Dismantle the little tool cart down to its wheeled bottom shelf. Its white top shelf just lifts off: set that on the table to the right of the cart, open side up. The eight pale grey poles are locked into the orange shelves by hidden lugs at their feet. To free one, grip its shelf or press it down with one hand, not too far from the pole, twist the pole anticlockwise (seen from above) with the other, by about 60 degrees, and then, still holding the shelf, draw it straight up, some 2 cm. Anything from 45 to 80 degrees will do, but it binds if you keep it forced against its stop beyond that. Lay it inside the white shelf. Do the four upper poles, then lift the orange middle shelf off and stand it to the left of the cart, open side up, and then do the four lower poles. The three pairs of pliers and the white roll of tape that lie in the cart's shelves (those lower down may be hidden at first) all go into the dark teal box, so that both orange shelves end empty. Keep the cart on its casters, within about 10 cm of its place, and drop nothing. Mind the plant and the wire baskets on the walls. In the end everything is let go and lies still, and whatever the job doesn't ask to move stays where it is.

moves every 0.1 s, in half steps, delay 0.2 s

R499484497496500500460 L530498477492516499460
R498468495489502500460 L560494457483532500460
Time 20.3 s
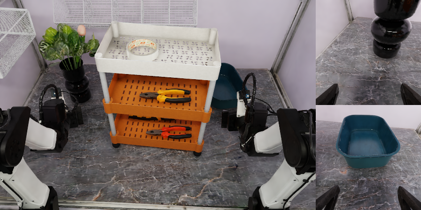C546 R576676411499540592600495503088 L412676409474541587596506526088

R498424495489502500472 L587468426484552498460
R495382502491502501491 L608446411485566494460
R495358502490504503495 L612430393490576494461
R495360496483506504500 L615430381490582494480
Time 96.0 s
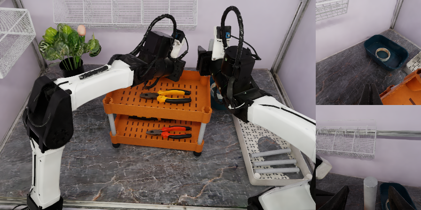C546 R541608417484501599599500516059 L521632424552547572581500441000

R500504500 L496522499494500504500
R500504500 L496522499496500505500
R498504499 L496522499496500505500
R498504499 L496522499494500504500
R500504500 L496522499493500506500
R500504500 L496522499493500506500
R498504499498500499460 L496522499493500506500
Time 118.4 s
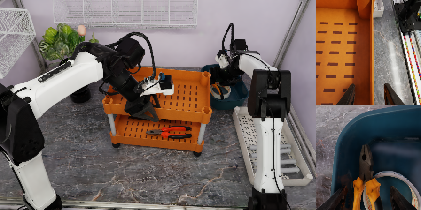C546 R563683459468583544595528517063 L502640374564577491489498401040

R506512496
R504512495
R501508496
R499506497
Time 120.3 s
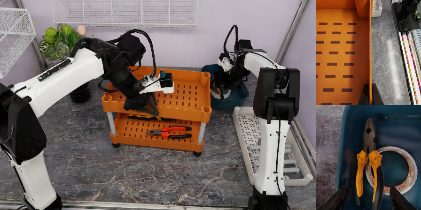C546 R566675442467587537593525526063 L501637373561578489488495401002

R488418354537448497500 L506466511508498495499
R485454344534440496500 L508468512509498493499
R485472340534434496500 L508470514509498493499
R483486339534428496500 L508470512509498493499
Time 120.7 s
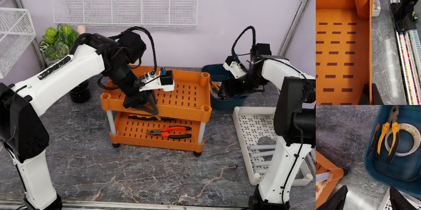C546 R566664417459582540586519548063 L500636372560579488489493401002

R481496338534426494500 L508470512509498493499
R479502338529432496500 L508472512509500493499
R478504335525438497500 L510474513510500491499
R479498350520450499500 L513478511510502491499
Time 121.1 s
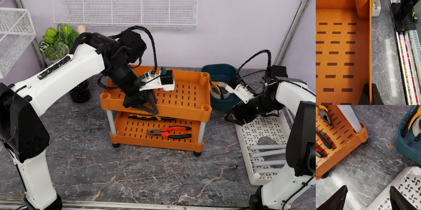C546 R567667391451580535567509574063 L500635372559580488490493401002

R478494363514462501500 L510490506507502494499
R479492389510474502500 L506494502504502495499
R482494407505482504500 L504496501
R483496433500490504500
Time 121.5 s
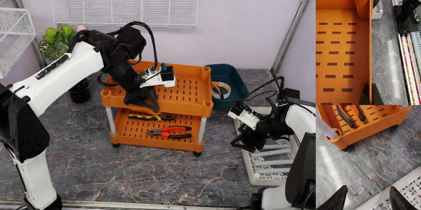C546 R567669371448579532552500585063 L501633374562578491490497401002

R484498453497496507500
R484494468499498508500 L500500496
R485492477499498508500 L500500496
R485490483501498509500 L498500495
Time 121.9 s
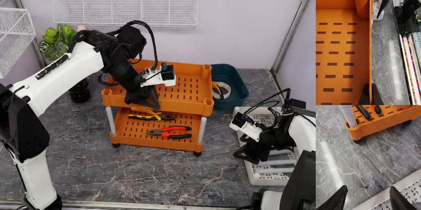C546 R567670364447579531549499587063 L502632374562578492490498401002

R482488485501498509500 L498500495
R484488485499500508500 L498500495
R484490485499500508500 L498500495
R486490486500500506500 L498500495
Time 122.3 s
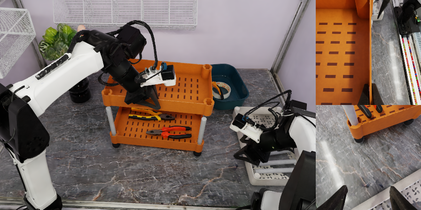C546 R567670364447579531549499587063 L502633374562578492489498401002

R489494489 L500498496
R493496495
hold
hold
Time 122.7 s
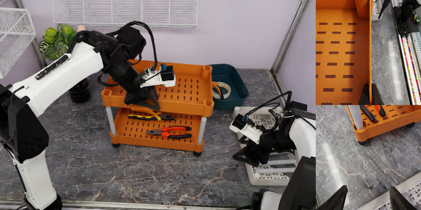C546 R565668362445577531548500587063 L502632374563578491489498401002

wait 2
L483486504502488501499
L467472507502474501499
L445462504502460501499
L427460510502448501499
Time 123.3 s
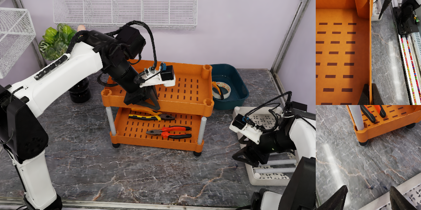C546 R565668362445577531549500587063 L501631373563577493491498400002

L411466513501440503499
L404474514500436504499
L397484511500434506499
L391490509500432506499
